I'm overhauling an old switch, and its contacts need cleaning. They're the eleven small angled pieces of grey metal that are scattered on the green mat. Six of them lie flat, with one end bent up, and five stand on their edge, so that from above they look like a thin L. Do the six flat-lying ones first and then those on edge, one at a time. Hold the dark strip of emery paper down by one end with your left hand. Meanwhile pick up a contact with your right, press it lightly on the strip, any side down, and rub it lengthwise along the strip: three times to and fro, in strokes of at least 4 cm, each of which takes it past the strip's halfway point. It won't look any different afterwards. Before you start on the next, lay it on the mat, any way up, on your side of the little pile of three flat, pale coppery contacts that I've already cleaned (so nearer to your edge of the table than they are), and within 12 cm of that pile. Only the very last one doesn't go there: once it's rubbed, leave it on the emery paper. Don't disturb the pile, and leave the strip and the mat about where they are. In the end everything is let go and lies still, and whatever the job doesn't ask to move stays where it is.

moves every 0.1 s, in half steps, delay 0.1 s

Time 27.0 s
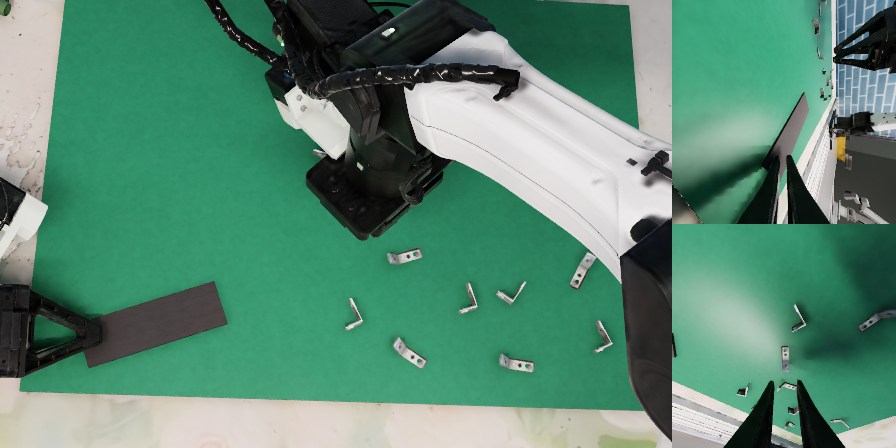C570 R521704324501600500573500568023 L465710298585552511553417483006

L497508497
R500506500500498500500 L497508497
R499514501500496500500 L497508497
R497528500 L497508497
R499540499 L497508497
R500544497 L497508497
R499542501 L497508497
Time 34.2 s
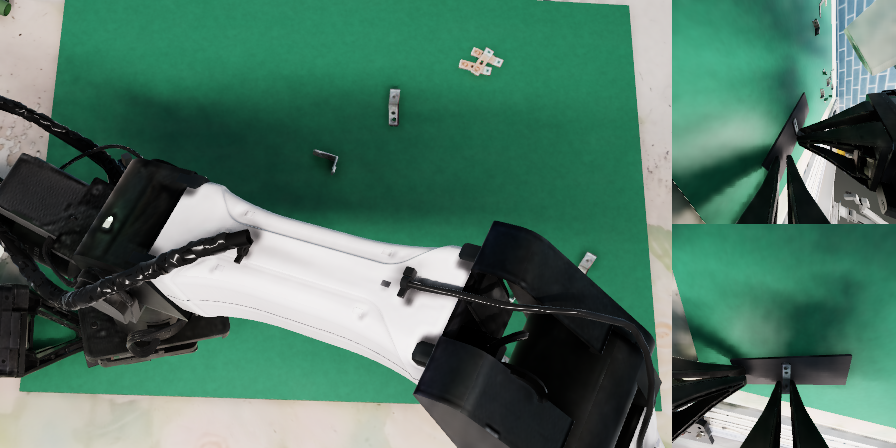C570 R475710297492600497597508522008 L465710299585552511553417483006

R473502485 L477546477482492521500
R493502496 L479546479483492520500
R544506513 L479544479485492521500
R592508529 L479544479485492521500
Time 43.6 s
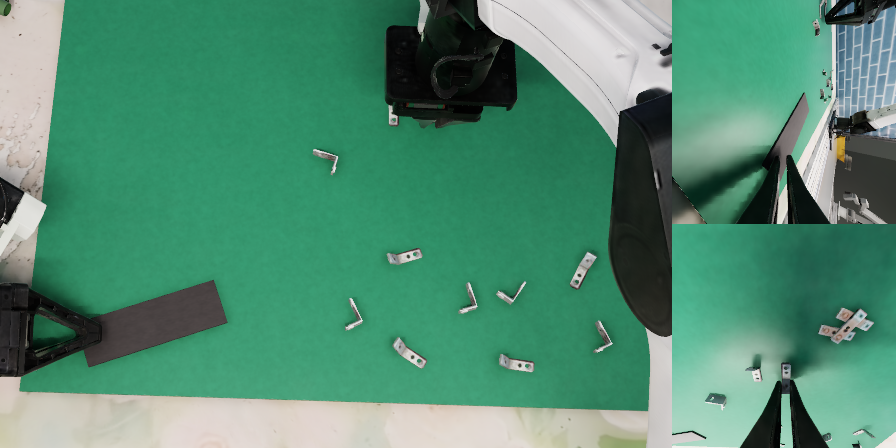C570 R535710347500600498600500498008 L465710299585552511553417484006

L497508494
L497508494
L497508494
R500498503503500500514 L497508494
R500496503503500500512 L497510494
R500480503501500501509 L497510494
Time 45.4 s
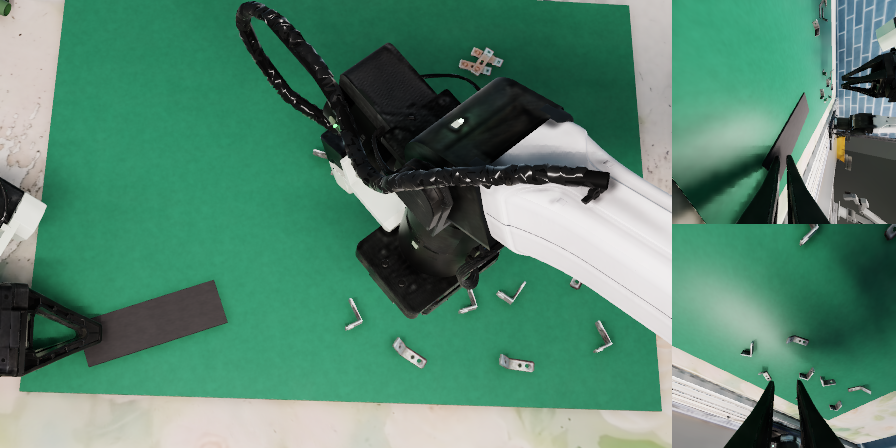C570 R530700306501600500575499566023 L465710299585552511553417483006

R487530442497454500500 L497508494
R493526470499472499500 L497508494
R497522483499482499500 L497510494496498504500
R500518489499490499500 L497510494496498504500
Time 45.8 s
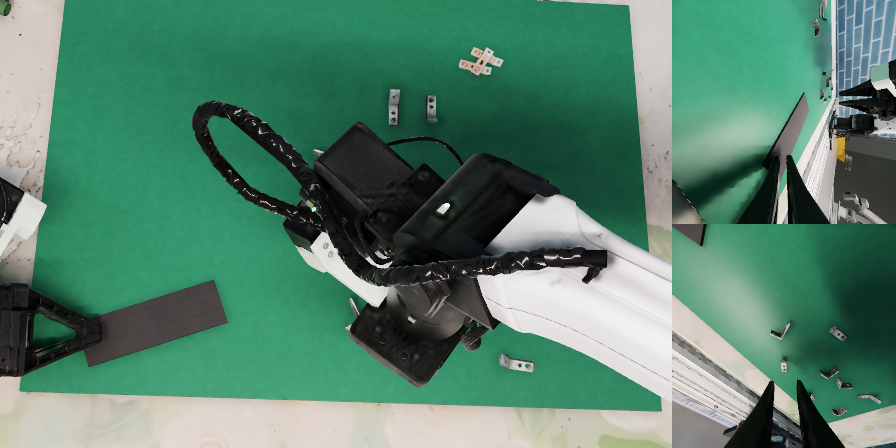C570 R528702297500600501559499581023 L465710299585552511553417483006

R501518490496492499500 L497510494
R503520489496492499500 L497508494
R503520489494492497500 L497508494
R503516492496494496500 L497508494
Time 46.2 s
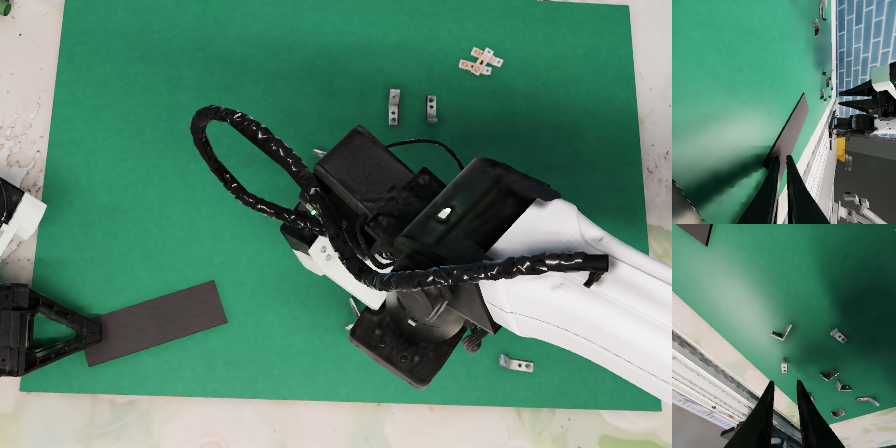C570 R528702297500600501557499582023 L465710299585552511553417483006

R500512494 L497508494
R501510496 L497510494496498504500
R503510497 L497510494
R503508497 L497510494
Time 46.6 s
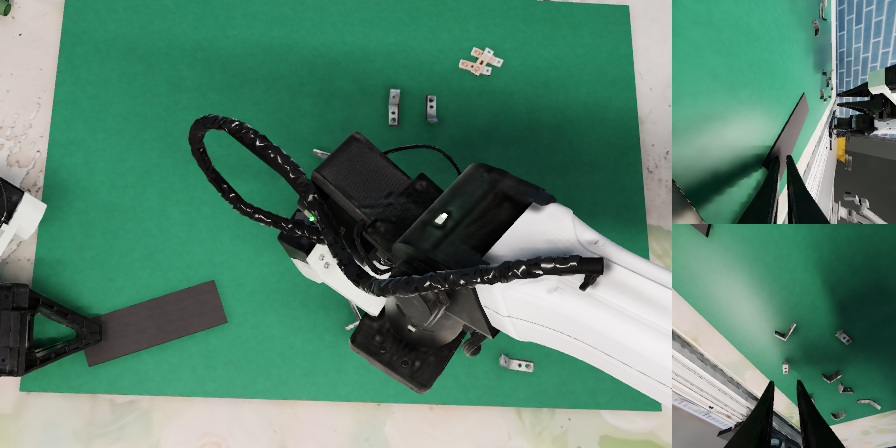C570 R528703296500600501555499583023 L465710299585552511553417483006

R501506499 L497510494
L497508494
L497510494496498504500
L497510494
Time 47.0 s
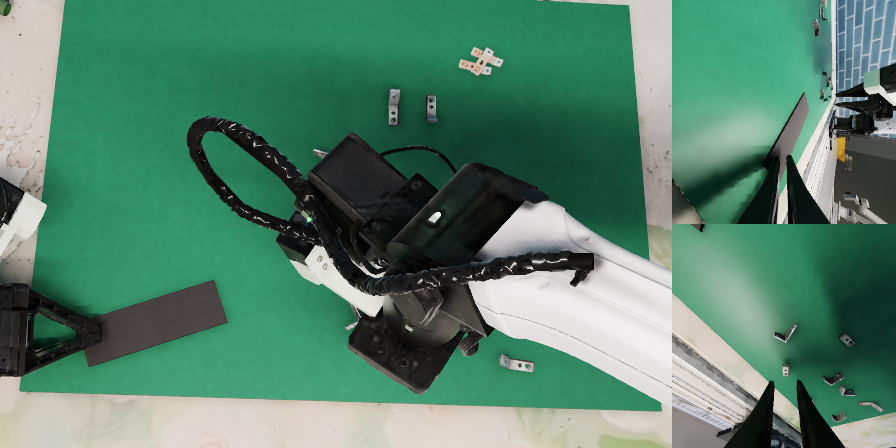C570 R528704296501600500555499584023 L465710299585552511553417483006

L497508494
R500508500500498500500 L497508494496498504500
R496516501 L497510494496498504500
R496528501 L497510494
R494534503 L497510494496498504500
R494530503 L497510494
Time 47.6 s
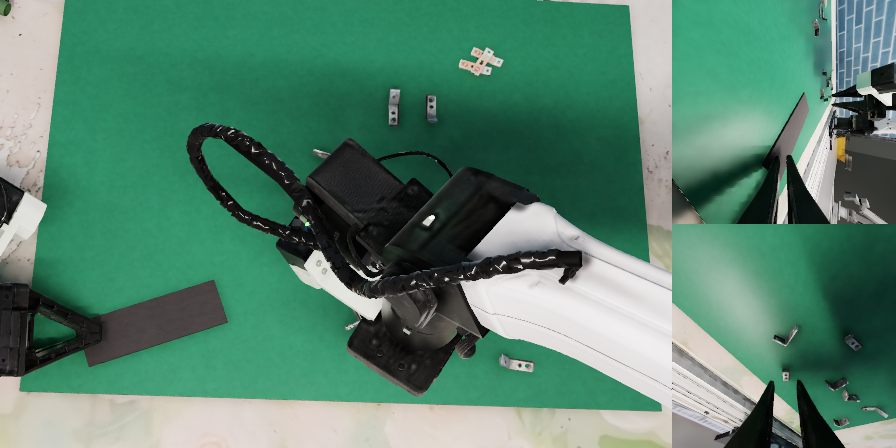C570 R528707296502600499555499584023 L465710299585552511553417483006

R493524507 L497508494
R492512509 L497510494496498504500
R493506507 L497508494496498504500
R496500504 L497508494496498504500
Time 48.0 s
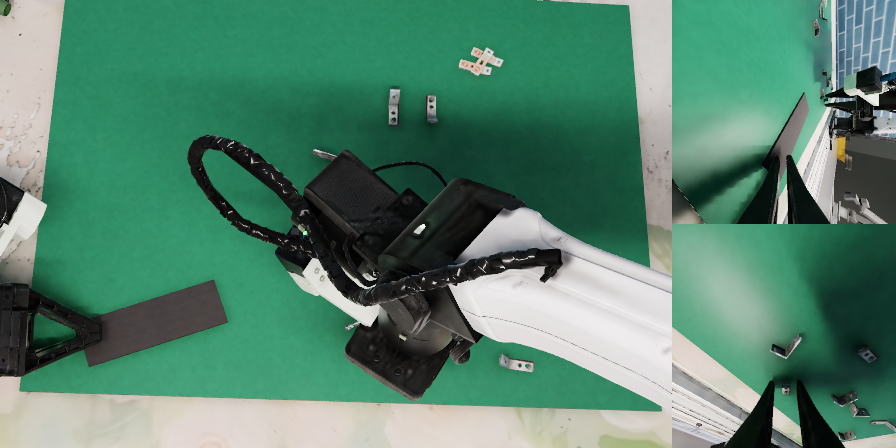C570 R528711296502600499555499584023 L465710299585552511553417483006

R497500503 L497510494496498504500
L497510494496498504500
L497508494496498504500
L497510494496498504500
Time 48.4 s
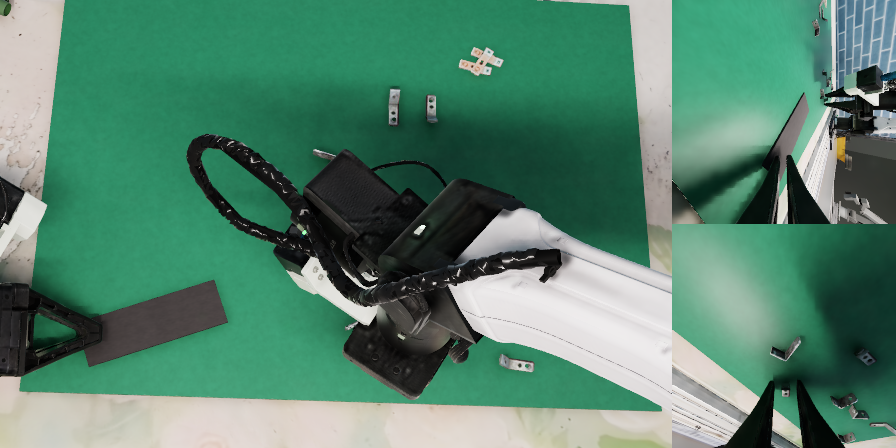C570 R527711297501600500554499584023 L465710299585552511553417483006

L497510494496498504500
R500500500500498500477 L497510494496498504500
R500500500500498500477 L497510494496498504500
R500500500500498500493 L497508494496498504500
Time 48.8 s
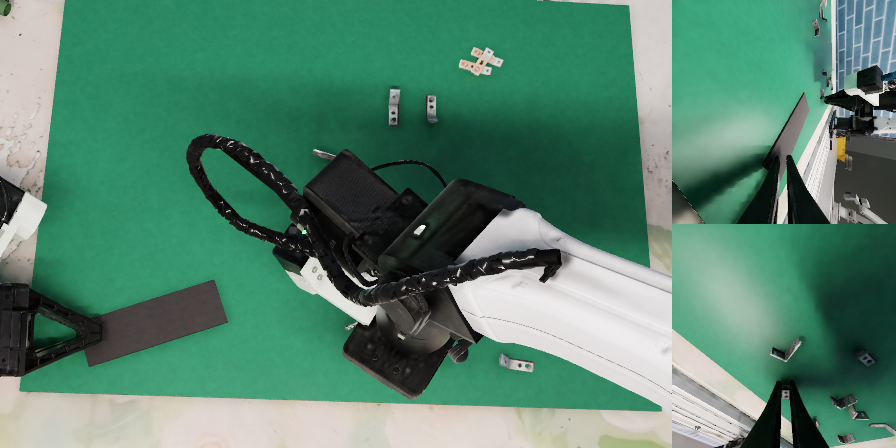C570 R527711297501600500554499584008 L465710299585552511553417483006

R500500500500500500494 L497510494496498504500
R500500500500500500494 L497510494496498504500
R500500500500500500494 L497510494496498504500
R500482500 L497508494496498504500
R500464500 L497510494496498504500
R489446503500506500494 L494514492493498507500
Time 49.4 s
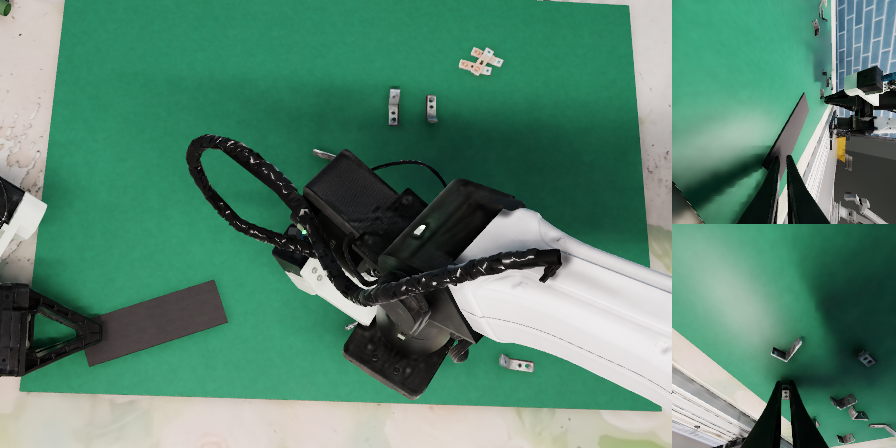C570 R528711296501600500554500584007 L465710299585552511553417483006

R475432509500512503494 L491520489492496509500
R444434517501528507494 L487528484489496514500
R425446519499542507494 L484536482486494517500
R400472519493560504494 L482540479485494518500
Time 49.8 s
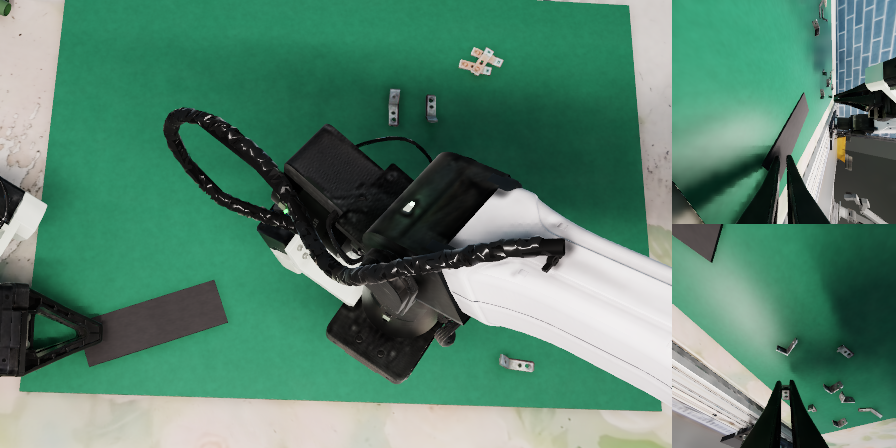C570 R522703299500600501558499582008 L465710299585552511553417483006

R384492520490574504494 L479546476482492521500
R373500523489584506494 L479546476482492521500
R370496526490588507494 L479546476482492521500
R380502525492584509494 L479546476482492521500
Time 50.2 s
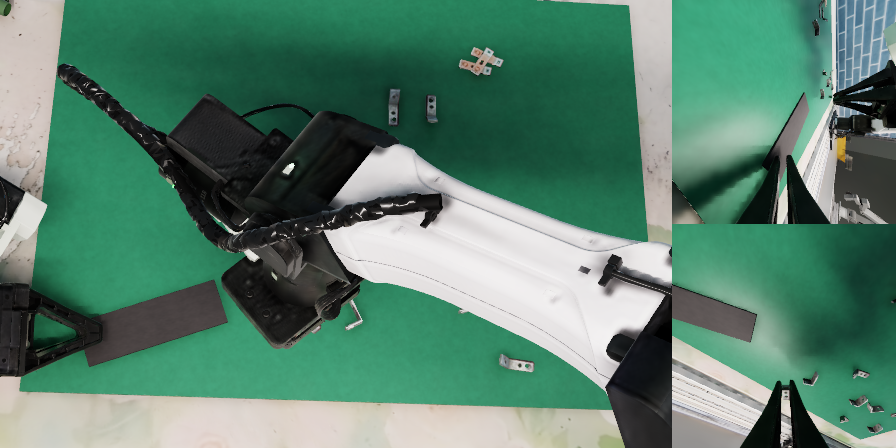C570 R503703304498600499579502561008 L465710299585552511553417483006

R393512520490578507494 L479546476482492521500
R427522512490562504494 L479546476482492521500
R448526507492548503494 L479546476483492523500
R470520502494532503494 L479546476483492523500
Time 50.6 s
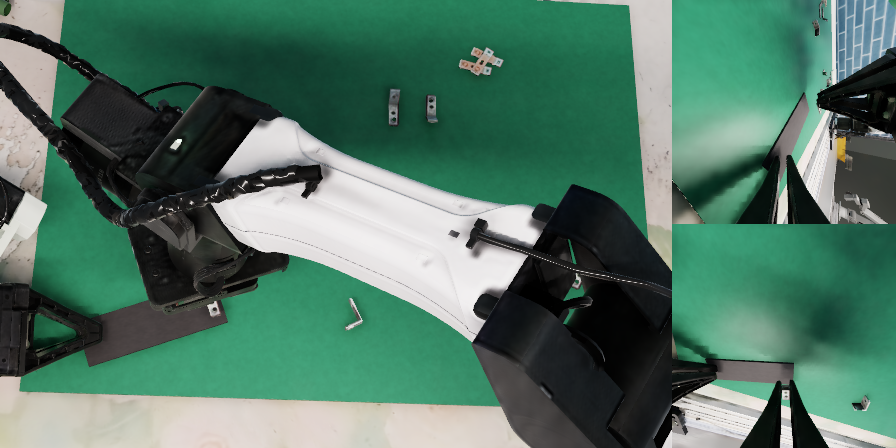C570 R488707307495600497595505532008 L465710299585552511553417483006

R477514503499520504494 L477546477482492521500
R479508504500512506494 L479546476482492521500
R482510504501508507494 L479546476482492521500
R486508503500506506494 L477546477485492521500
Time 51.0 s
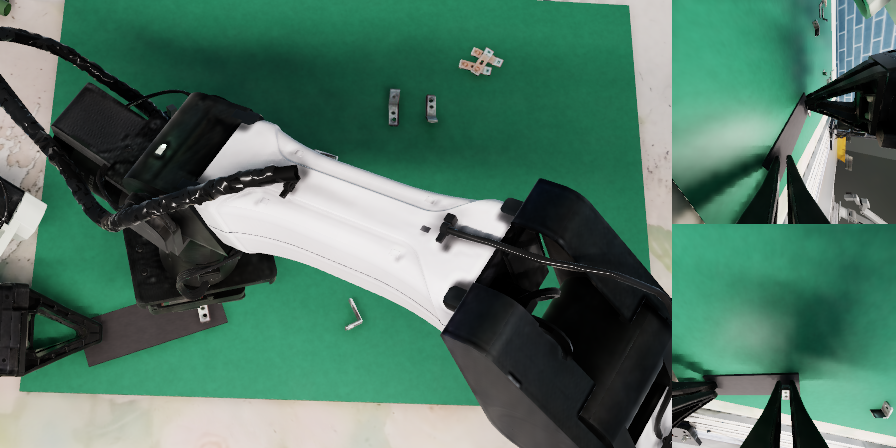C570 R486710307496600496597505523008 L465710299585552511553417483006

R489506500 L479544476485492521500
R493504499 L479546476482492521500
R494506497 L479546476482492521500
R494506497 L479546476482492521500
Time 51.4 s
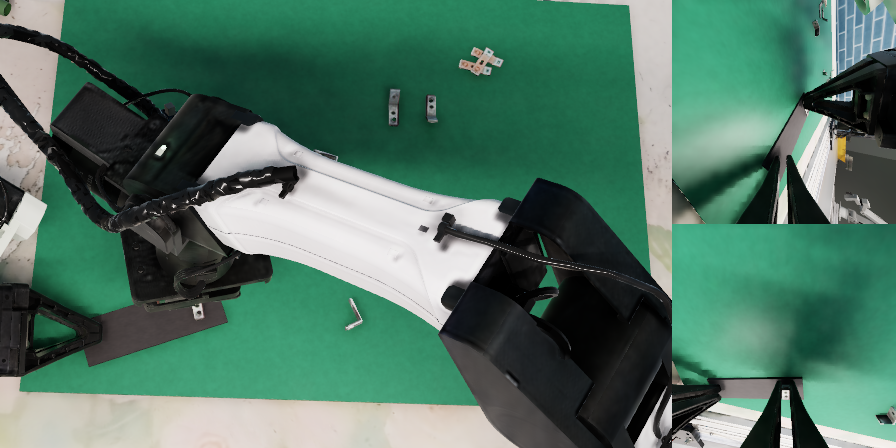C570 R485710308494600497597507522008 L465710299585552511553417483006

R497504497 L479546476482492521500
R497504497 L479546476482492521500
R497504497 L479546476482492521500
R466502486 L479546476482492521500
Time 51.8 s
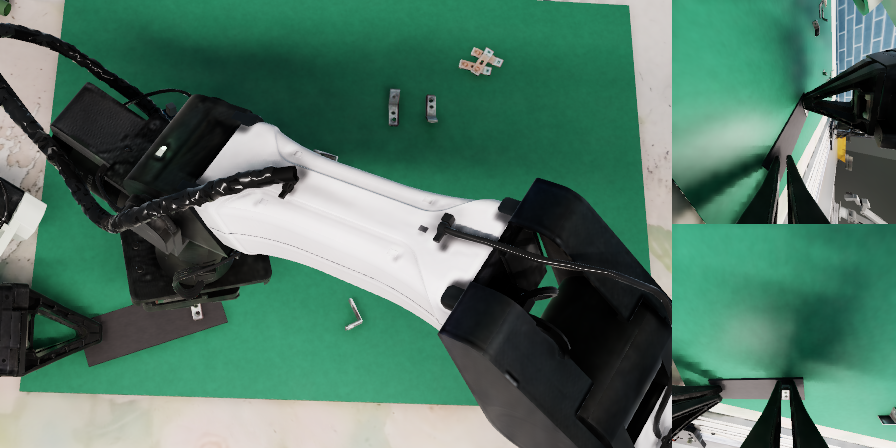C570 R485711308494600497598507521008 L465710299585552511553417483006

R435502475 L479546476482492521500
R407500466 L479544476482492521500
R395500458 L479546476482492521500
R422500465496500504494 L479544476485492521500
